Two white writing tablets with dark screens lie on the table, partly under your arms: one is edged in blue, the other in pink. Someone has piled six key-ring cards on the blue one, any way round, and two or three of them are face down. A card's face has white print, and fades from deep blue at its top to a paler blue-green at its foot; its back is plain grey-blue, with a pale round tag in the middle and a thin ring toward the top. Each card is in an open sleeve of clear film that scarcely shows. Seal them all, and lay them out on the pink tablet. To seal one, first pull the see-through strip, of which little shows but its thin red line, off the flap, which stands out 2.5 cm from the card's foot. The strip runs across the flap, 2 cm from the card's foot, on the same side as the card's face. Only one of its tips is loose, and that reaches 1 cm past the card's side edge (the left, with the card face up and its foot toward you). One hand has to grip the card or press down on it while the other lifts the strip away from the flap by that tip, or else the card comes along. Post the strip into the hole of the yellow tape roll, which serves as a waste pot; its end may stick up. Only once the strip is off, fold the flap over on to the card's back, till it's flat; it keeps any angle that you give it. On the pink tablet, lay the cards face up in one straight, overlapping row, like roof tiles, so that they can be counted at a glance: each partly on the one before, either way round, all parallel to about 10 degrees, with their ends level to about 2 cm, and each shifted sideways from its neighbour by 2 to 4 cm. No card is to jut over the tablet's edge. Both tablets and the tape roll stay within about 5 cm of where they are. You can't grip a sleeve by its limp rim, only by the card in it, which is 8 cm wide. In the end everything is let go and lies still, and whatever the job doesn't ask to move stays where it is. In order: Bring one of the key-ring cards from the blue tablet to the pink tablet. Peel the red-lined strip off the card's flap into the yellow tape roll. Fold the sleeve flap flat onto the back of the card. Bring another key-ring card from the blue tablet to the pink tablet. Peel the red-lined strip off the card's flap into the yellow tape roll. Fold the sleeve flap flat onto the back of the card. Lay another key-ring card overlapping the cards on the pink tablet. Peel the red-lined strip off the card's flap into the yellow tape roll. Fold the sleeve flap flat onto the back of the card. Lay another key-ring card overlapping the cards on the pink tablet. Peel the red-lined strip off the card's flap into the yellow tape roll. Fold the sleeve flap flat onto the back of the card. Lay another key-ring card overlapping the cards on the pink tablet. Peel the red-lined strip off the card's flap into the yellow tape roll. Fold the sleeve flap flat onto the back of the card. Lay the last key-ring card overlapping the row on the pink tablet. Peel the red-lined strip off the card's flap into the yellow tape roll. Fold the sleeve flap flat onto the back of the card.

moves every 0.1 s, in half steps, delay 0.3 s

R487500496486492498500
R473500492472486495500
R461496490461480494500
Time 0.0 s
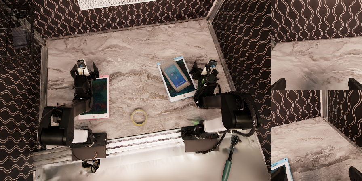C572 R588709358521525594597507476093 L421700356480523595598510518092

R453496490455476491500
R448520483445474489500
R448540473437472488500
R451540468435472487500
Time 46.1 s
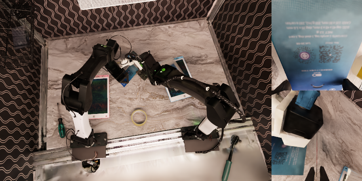C572 R498700352467574559569476569010 L475714338540589480557458430075

R495486503 L499502496
R497488504 L501500496
R501494504
R503498505
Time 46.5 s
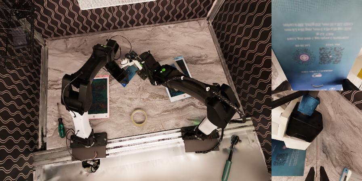C572 R497699352466573559568476569010 L475714338540589479557458430075

R503498505
R503500505
R503500505
R503500505
R504500503
R504500503
R504500503
R510514500497502493500
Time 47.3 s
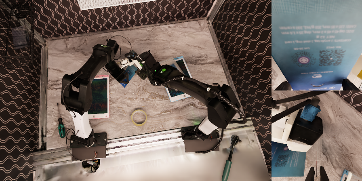C572 R497698352464572560568477569010 L475714338540589479557458430075

R510530491489500490500 L503496507
R482546463479486493500 L522486538514498486490
R469550452477480494500 L529482547521498481490
R469548454478480496500 L528484549521498481490
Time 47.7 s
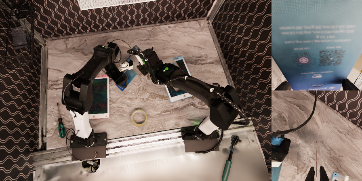C572 R501691358469564570575471560010 L472716331533590470560456433075

R472544463480482499500 L525486543519498483490
R480536474484486499500 L521490536516498486490
R488522484488490500500 L516492527513500492490
R491508490494494501500 L510496516509500495490
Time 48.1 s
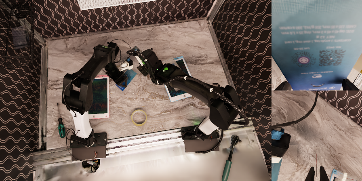C572 R500694356469568567573471562010 L473715333535589472559456433075

R494498497 L505496509507500497490
R496496501 L502498502
R497494504
R498496502
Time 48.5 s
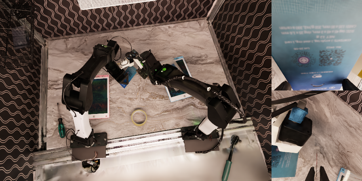C572 R499698353467572561570475567010 L475715337539589477558457430075

hold
hold
hold
hold
L498496498
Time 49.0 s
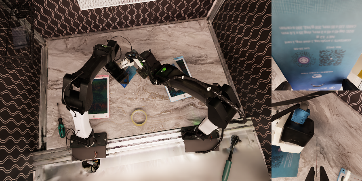C572 R498697353467572561570475567010 L475715337539589478557457430075

L498496498
hold
hold
hold
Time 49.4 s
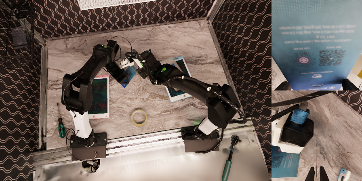C572 R498697353467572561570475567010 L475715337539589478557458430075

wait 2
R508472485
R515444470498502502500
R516444442494502501500
R515446417491504503500
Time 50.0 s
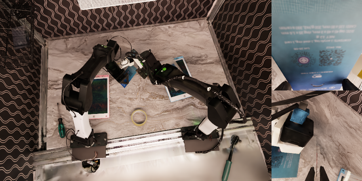C572 R498697353467572561570475567010 L475714337540589478557458430075

R515462407488506502500
R513486397484506501500 L501502506
R521506398480510499500 L501502504
R532516404480514497500
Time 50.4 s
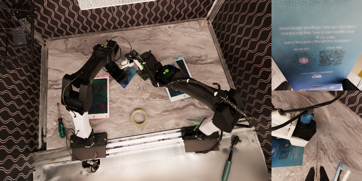C572 R498690347466572561570476568010 L475714336539589477557457430075

R535518406481516495500
R537514409483518495500
R537512411483518493500
R539512411483518493500
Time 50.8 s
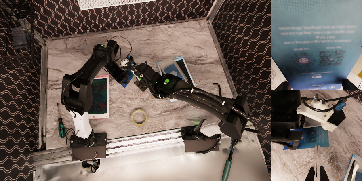C572 R495688330463576554568483571010 L475714337539589478557458430075

R538514413483518493500
R540512415485520493500
R542514416485520493500
R542514416487520494500
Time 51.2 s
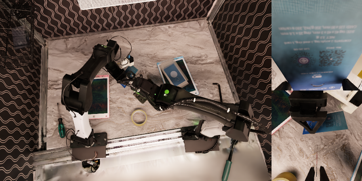C572 R495689315464580548570489571010 L475714337540589478557458430075

R541512420487520494500
R541512422487520492500
R541512424487520492500
R538510429489520492500
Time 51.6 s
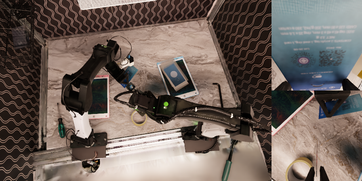C572 R494690299465584542571494570010 L475714337540589478557458430075

R534528443491520494500
R527546456493520495500
R526548478497518495500
R523560498499516494500
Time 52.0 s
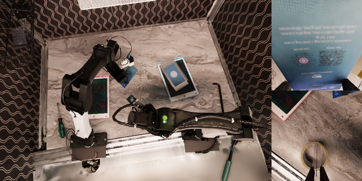C572 R496692284468588536573498569010 L475714337540589478557458430075

R516560515503512496500
R511560520505510497500
R511548520505508497500
R507538519505508497500
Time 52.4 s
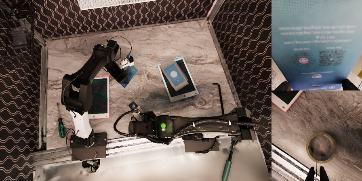C572 R497698278470589534575501566010 L475714337540589478557458430075

R507532521505508497500
R511534522505508497500
R517534523505508495500
R518532525505508495500
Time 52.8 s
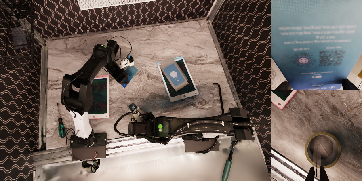C572 R496704278469589534576501566010 L475714337540589478557458430075

R516530525505506493500
R516530525505506493500
R519528521503506492500
R521524520503506492500
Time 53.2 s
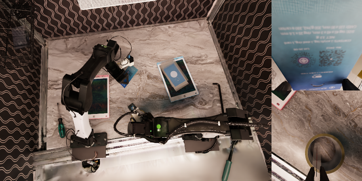C572 R495708279469589534576502565010 L475714337540589478557458430075

R523518518503504492500
R523516518504504490500
R526516516504504490500
R526516516504504490500
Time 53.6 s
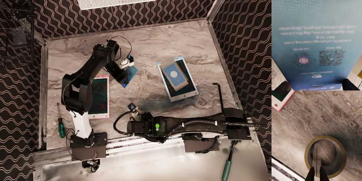C572 R494709280468588534577503564010 L475714337540589478557458430075

R524514514504504490500
R516508511503502492500
R511502508
R507502505
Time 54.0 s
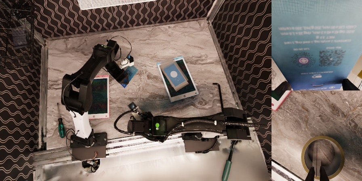C572 R496711281470589534577501563010 L475714337540589478557458430075

R506500503
hold
hold
hold
